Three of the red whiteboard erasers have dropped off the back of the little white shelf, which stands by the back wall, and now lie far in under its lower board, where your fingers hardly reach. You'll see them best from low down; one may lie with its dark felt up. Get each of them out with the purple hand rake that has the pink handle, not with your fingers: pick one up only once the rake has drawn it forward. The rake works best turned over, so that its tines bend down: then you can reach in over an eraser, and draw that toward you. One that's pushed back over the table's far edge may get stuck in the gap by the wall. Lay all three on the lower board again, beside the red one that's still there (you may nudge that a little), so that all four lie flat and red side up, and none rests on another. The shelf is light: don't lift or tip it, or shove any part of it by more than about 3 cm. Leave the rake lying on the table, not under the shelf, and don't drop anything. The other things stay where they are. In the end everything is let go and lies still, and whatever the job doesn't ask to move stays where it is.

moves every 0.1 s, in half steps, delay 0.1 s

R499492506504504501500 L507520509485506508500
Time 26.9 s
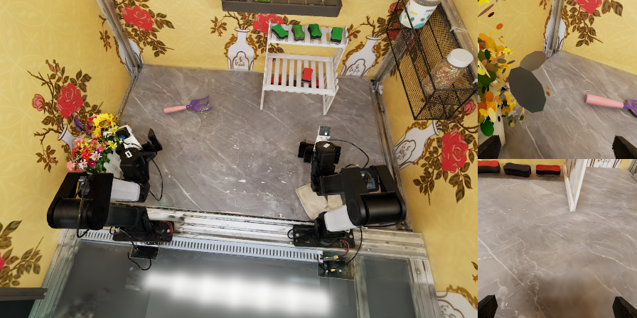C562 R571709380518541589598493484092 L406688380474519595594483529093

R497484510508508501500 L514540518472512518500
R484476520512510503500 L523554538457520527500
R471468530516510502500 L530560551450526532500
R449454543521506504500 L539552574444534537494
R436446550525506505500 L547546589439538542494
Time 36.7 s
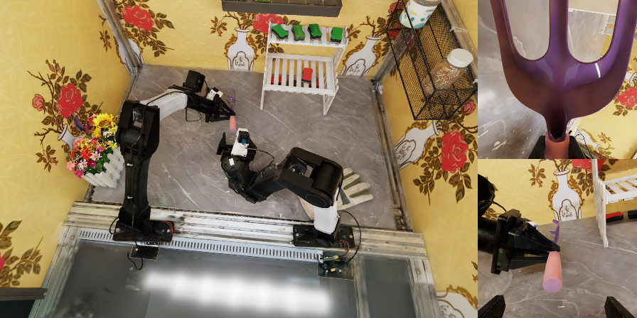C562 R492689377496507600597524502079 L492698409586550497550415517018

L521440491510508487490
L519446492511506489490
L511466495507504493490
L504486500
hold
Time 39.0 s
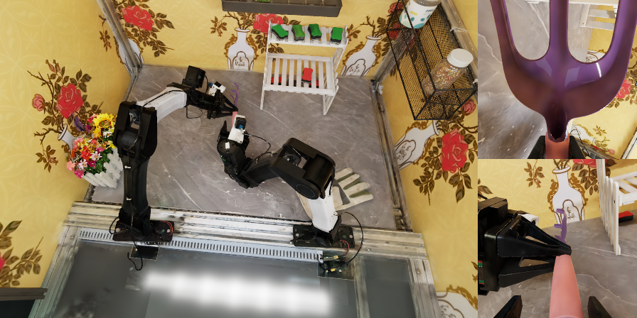C562 R489690390498509600596527500049 L494690408589545497546412511018

R508506513 L500504500
R505504507 L500504500
R505504505
R505504505
R505504505
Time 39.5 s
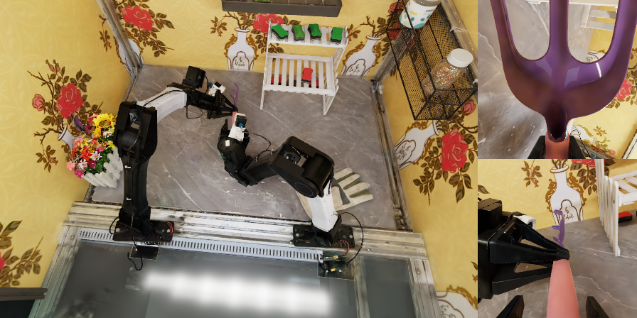C562 R490690391498509600596527499049 L494690408589546497546412512018

R505502505
R504500503
hold
hold
hold
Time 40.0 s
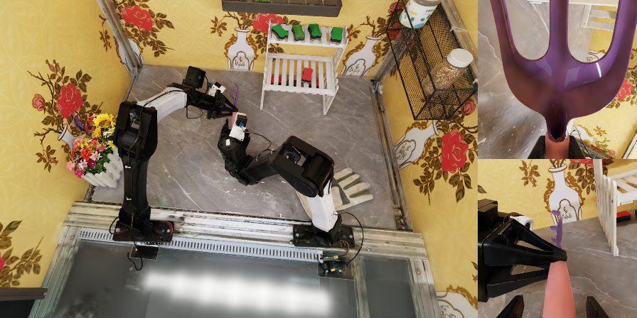C562 R490690392499510600596527498049 L494690408589546497546412512018

R500500500500500500461
R500498500500500500461
R500500500500500500480
R496498499502498502488
R496498499502498502488
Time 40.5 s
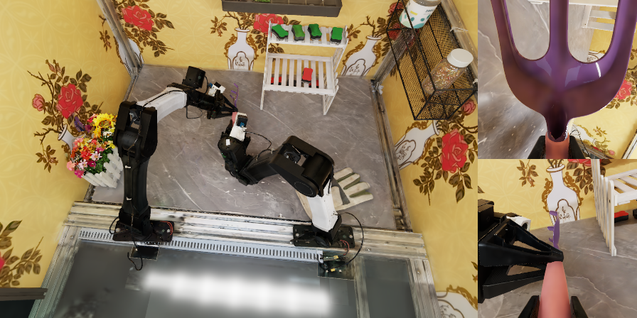C562 R491691392500510600596527497023 L494690408589546497546412512018

R498498498502498502488
R498498500 L500498500500502500533
L500498500500502500533
L500498500500502500524
hold
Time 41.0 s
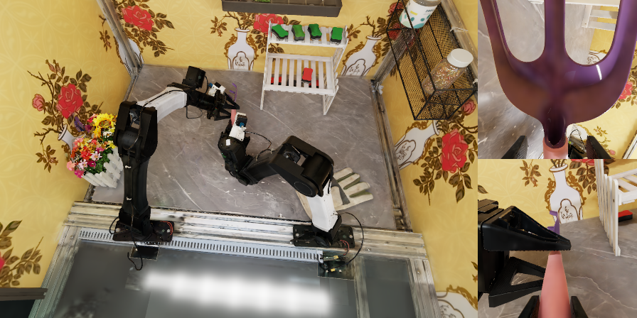C562 R490690392498509600596528499023 L494690408589546497546412512050

hold
R504502500
R504502498 L476490489498504498500
R504504498 L451480478496508499500
R508502499499502494490 L438466489498504498500
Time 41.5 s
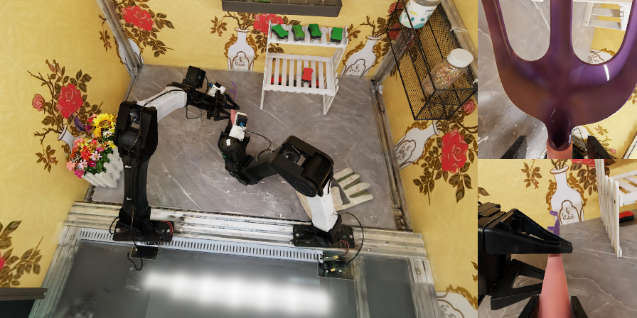C562 R490690392498509600596529499023 L493691407588547494547413512050

R510502499499504490490 L429450509504496498500
R517502492500504480490 L449450510506496497500
R522504485499504474490 L476456499506500497500
R533506476497504460490 L495458491505502495500
R541498471498504452490 L499460492505502495500
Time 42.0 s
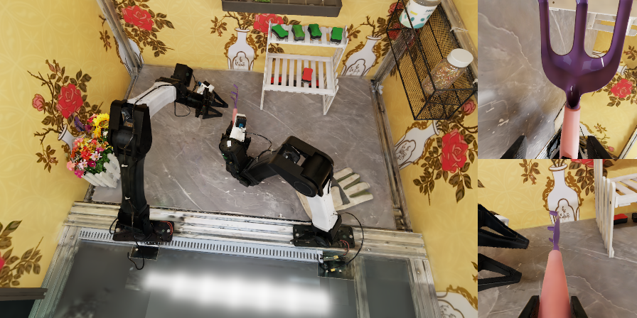C562 R493694391500511599599516498023 L483690409588548496548413514050

R553492457498500436490 L499462492505502495500
R562484446499498426490 L501462492505502495500
R567482441498496420490 L501464494507502495500
R570482445498494416490 L501472496505500495500
R567486454497492414490 L500486498
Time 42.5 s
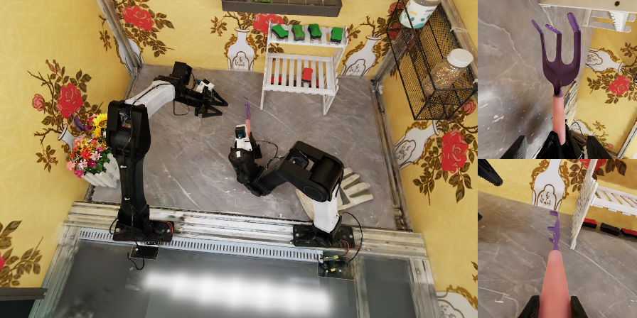C562 R507699381503515599595468502023 L483684408589546496546412511050

R565488458495488412490
R560488466495486412490 L500514500
R559486473495486412490 L500514500
R555484487497484412490 L500514500
R552484496497482410490 L500510500
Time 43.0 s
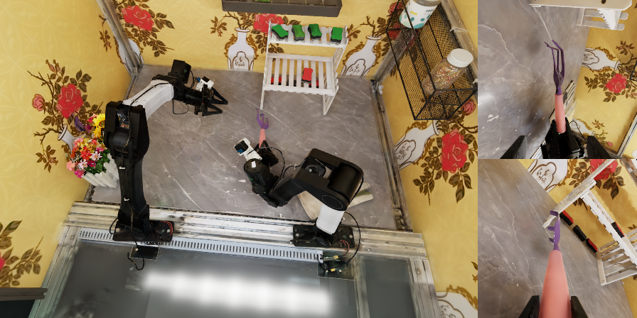C562 R522701373504519598561421513023 L483684408589545497545411510050

R546480511497480412490 L500508502
R539474521498480416490 L500508502
R535464538499484430490 L500508500
R536460548501488441490 L500508500
R527464543503494461490 L500508500
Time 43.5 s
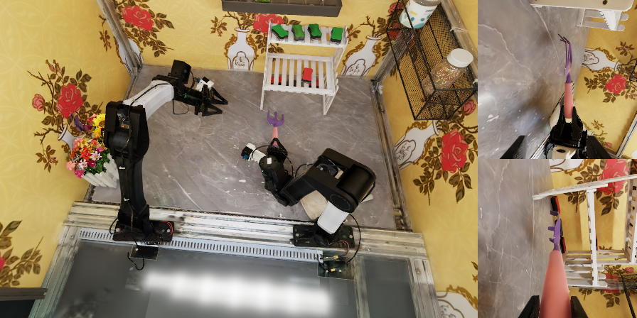C562 R535699378508521597513403520023 L483684408589545497545411511050

R516464534505496477490 L498506500
R499466522507496491490 L498506500
R488468516508496499490 L500506500
R487472510508496503490 L500504500
R489474509507496507490 L500506500
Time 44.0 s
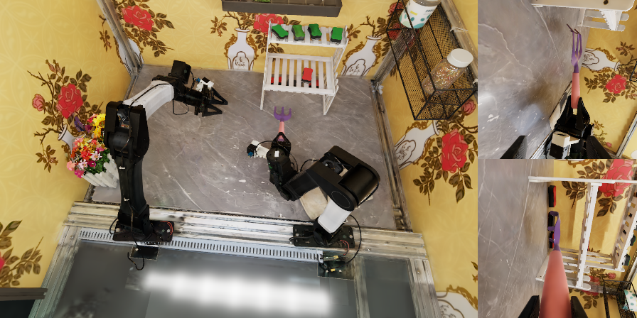C562 R539698381510521597499402521023 L483684408589545497545411511050

R489474509507498507490 L500504500
R489476507507498507490 L500504500
R493478507507498507490 L500504500
R496482502505498505490 L498504502
R498486502 L500504500
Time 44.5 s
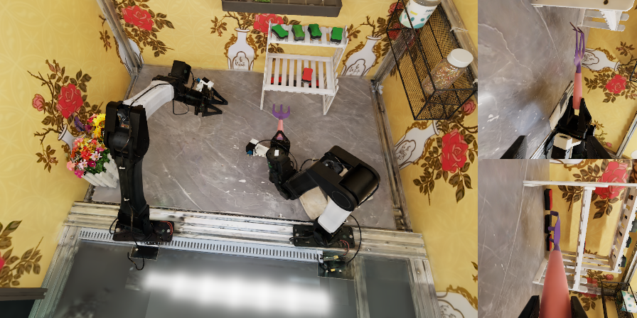C562 R537696382508519598501402519023 L483684408589545497545411511050

R500492502
hold
hold
hold
R475496529498490496490
R450488556493478495490
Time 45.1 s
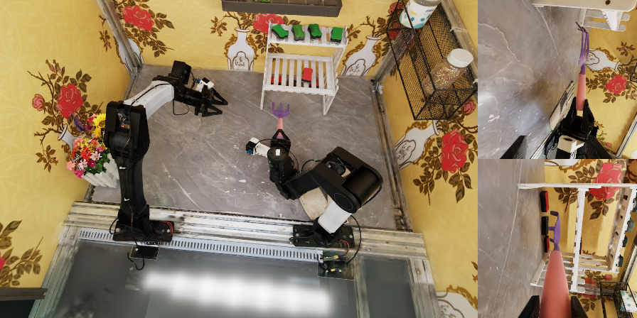C562 R537694383507518598503402518023 L483684408589545497545412511050

R456494600499478492490
R473518622501484488490
R498554631502490484490
R506556632506492485490
R506544632513492490490
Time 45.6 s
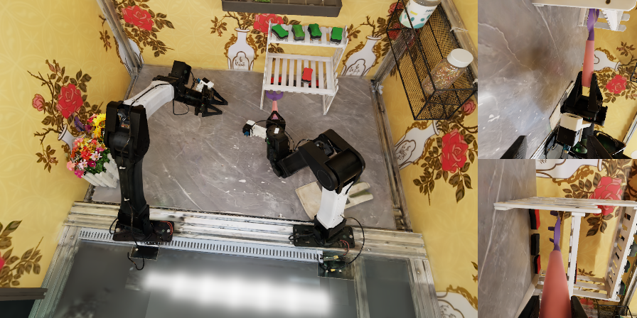C562 R535696408503516599498401516023 L483684408589545497545412511050

R504536634517494492490
R506556630509496495490
R510584628498496498490
R510592596482498498490
R508592567468498500490
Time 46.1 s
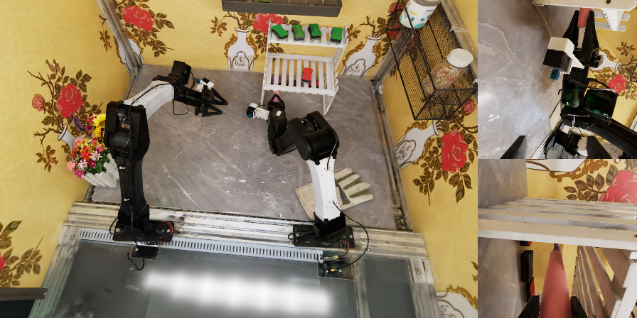C562 R539705437505509599497400509023 L483684408589545497545412512050

R502558536468498500490
R499532524474498503490
R499530508480500502490
R502526500484504504490
R499520476486504504490
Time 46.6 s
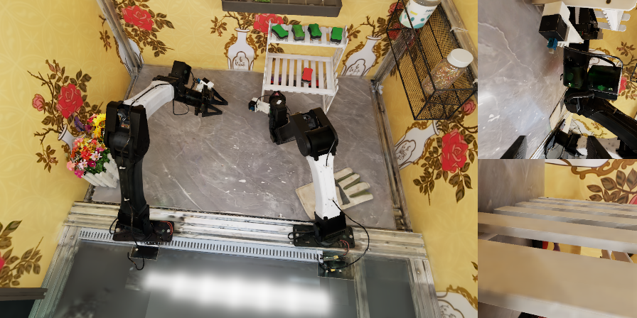C562 R540710442506521598497402521023 L483684408589545497545412512050

R499514456484506504490
R498508422480506504490
R497506394476508503490
R490508372474506501490
R492510366472506501490
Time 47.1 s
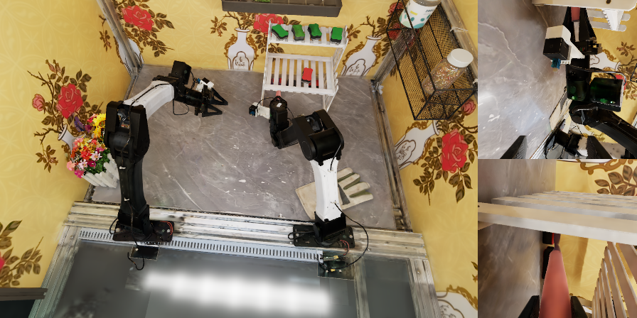C562 R540708429507528596499404528023 L483684408589545497545412512050

R499512361472510501490
R505514360472512499490
R505512360474514499490
R501510363473514497490
R499514373475518497490
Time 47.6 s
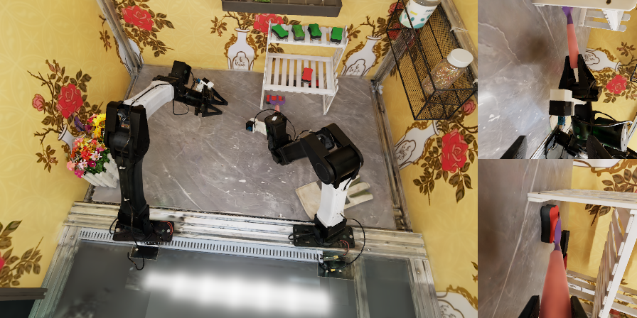C562 R537703404508539592501408539023 L483685408589545497545412512050

R498518381477520497490
R496524388479522494490
R499526389481522492490
R499522391481522492490
R501520391483522492490
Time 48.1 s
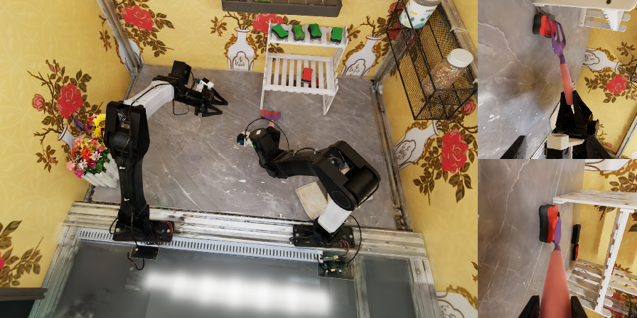C562 R528701385511545588506411545023 L483685408589545497545412512050

R494514398485520492490
R484508405487516492490
R475492430495512493490
R472476451505508493490
R489468473517508492490
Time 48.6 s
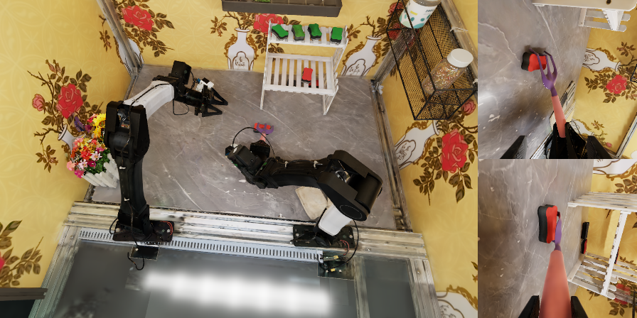C562 R518698370512548587509413548023 L483685408589545497545412512050

R506466487527508487490
R521482491522508483490
R525492489520508481490
R525500487512506482490
R521502489508504485490
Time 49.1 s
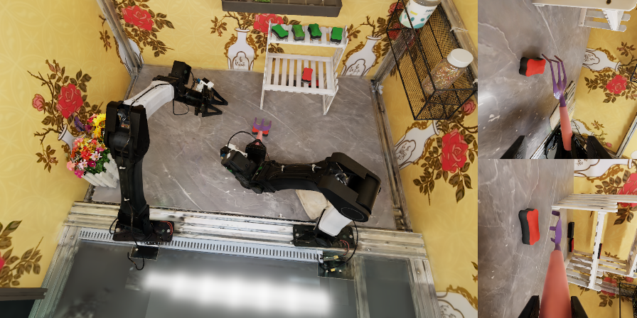C562 R517693369514538591509408537023 L483685408589545497545412512050

R519504492504504485490
R519506492502504486490
R519508490503504488490
R519508490503504488490
R517508490501502488490
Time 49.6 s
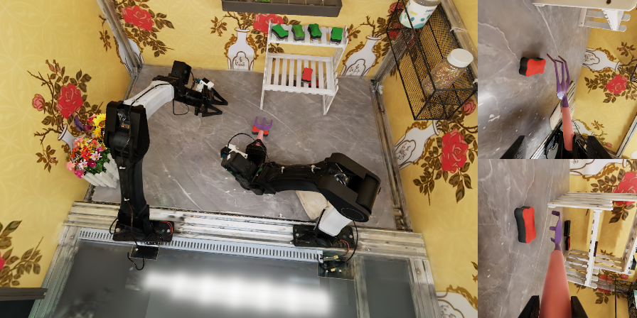C562 R518693369516536592507407535023 L483685408589545497545412512050

R511504495501502492490
R506502497499502494490
R504502498
R502504498
hold
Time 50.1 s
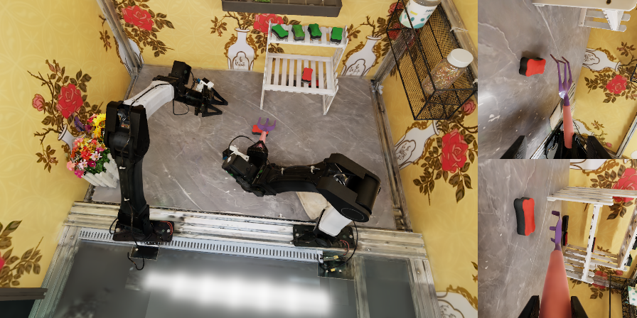C562 R520693368518535592503406535023 L483685408589545497545412512050

hold
hold
hold
hold
R494490521505488505490
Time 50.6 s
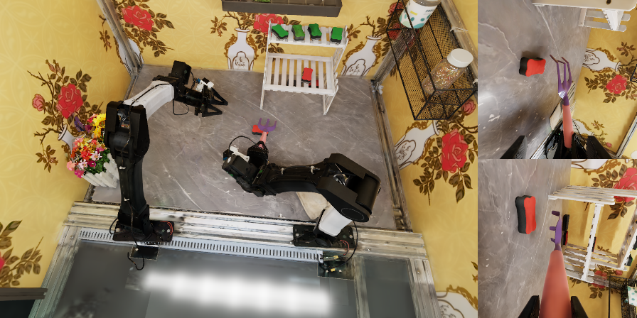C562 R520694368519535592503406535023 L483685408589545497545412512050

R491478539509474509490
R521480554511470507490
R548474563513470506490
R565468567517470506490
R571468566521470504490
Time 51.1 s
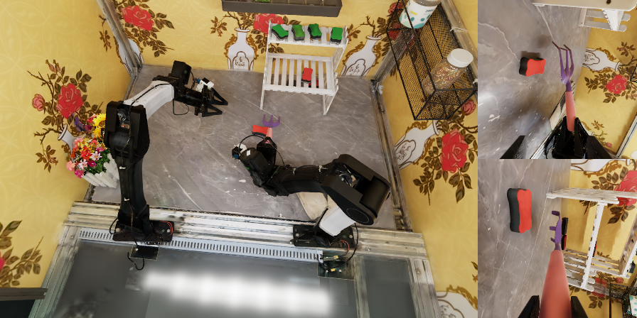C562 R531696376512534593500406534023 L483685408589545497545412512050

R569458568527470503490
R563448571533472504490
R555452588534476502490
R553468602532482498490
R530494617528482495490
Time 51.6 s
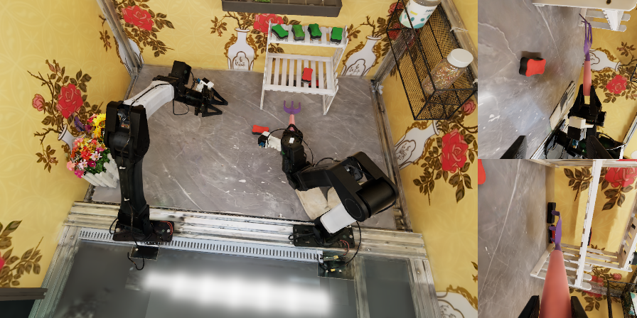C562 R552697391511527596499404527023 L483685408589545497545412512050

R508492632530482494490
R492484648536480498490
R491484654538482497490
R498510651528486499490
R508536646516490500490
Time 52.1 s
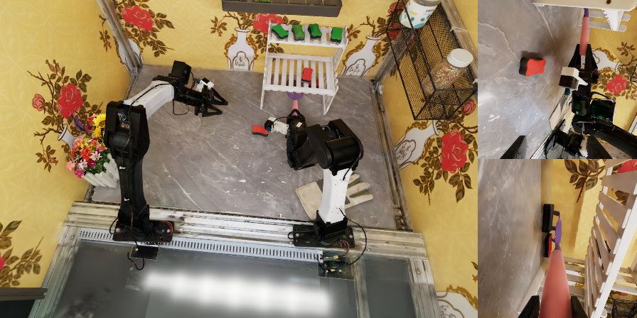C562 R557706420511518598496402519023 L483685408589545497545412512050

R508544614498492502490
R503546586484492502490
R500518552482492502490
R498500534484492502490
R500498516490494503490
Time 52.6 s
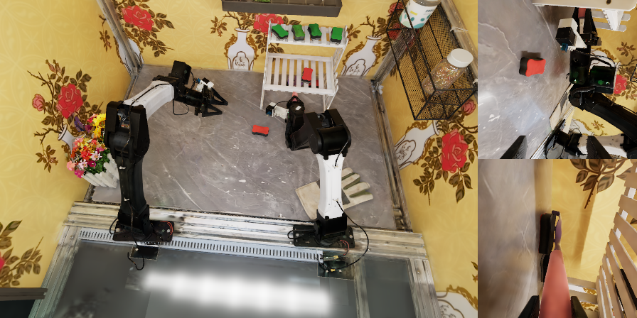C562 R559711437512521597497402522023 L483685408589545497545412512050

R503496508495496505490
R502500482491496505490
R499504460486496504490
R497502424480496502490
R492504400476496503490
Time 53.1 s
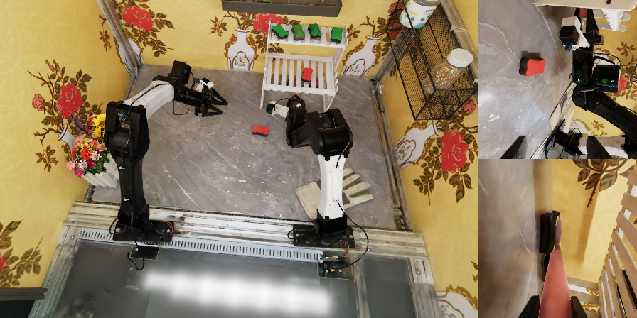C562 R560710434512525596499403525023 L483685408589545497545412512050

R490504382472498503490
R483506375472498503490
R486508369470498502490
R492512366470500502490
R492510366472504501490
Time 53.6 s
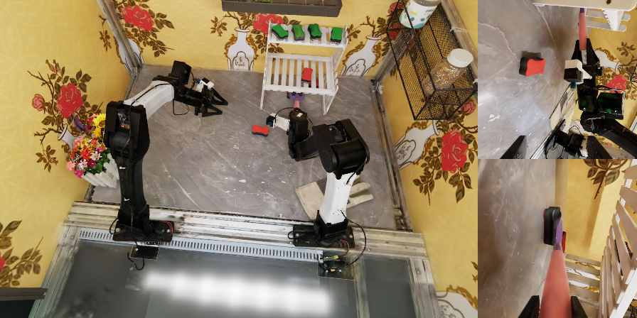C562 R558705410512536592501407536023 L483685408589545497545412512050

R490508366474506501490
R487510377476508501490
R488514387476510501490
R489516395478512501490
R487518395480514498490
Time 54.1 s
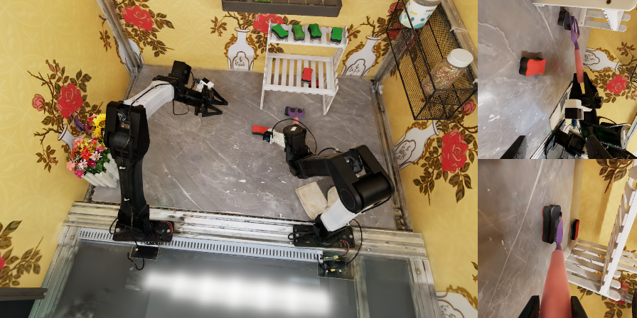C562 R553702389515545588504411545023 L483685408589545497545412512050

R489520395480516498490
R489518395482516498490
R488514399484514498490
R484508403486510500490
R473488431496504500490
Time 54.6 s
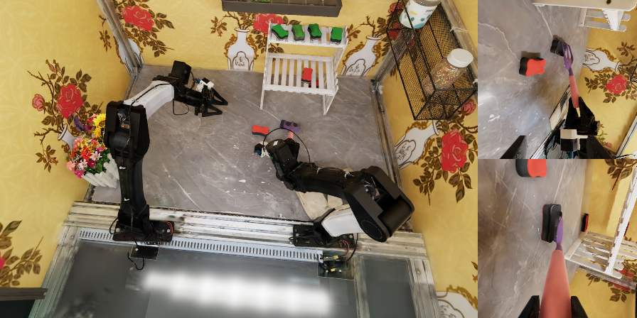C562 R545700371519549585507413548023 L483685408589545497545412512050

R465466458508500501490
R474456483518500500490
R488446499528502501490
R500458502526504501490
R504472500522502499490
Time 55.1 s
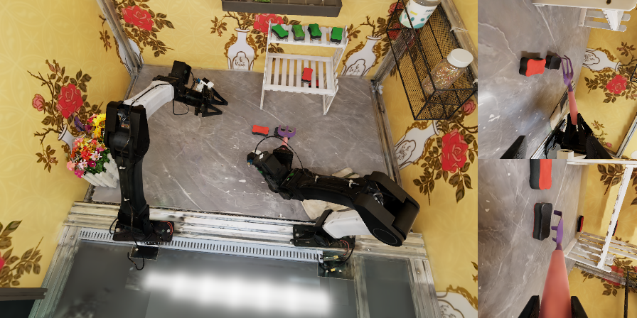C562 R540695366519542589505409542023 L483685408589545497545412512050

R506486497514500498490
R504490500510498499490
R500488502506498501490
R500490500506498501490
R500492500
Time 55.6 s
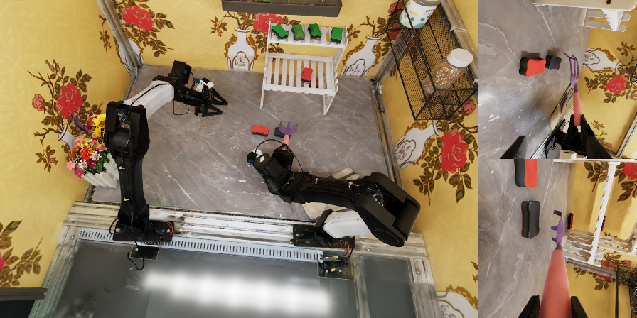C562 R540694365520538590503408538023 L483685408589545497545412512050

R500492500
R500492500
R500494500
hold
hold
